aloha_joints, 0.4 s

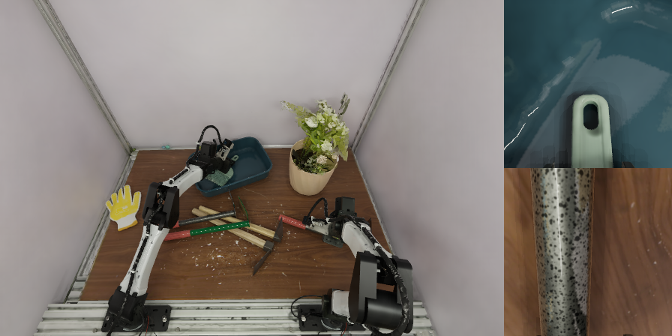R joints -11 77 37 -29 -1 -79, 272 -353 30, 36 -4 -93, 86 -36 35, 40. L joints -18 157 130 -11 15 11, 651 48 22, 65 -48 -58, -60 -80 0, 35. Camera -127 -70 883, 65 1 -76, 0 -100 -1
[-0.322, 2.738, 2.277, -0.184, 0.260, 0.189, 0.38, -0.184, 1.350, 0.646, -0.509, -0.024, -1.386, 0.43]

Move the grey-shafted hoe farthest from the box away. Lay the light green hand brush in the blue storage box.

[-0.322, 2.721, 2.284, -0.200, 0.262, 0.187, 0.39, -0.184, 1.280, 0.641, -0.547, -0.028, -1.384, 0.44]
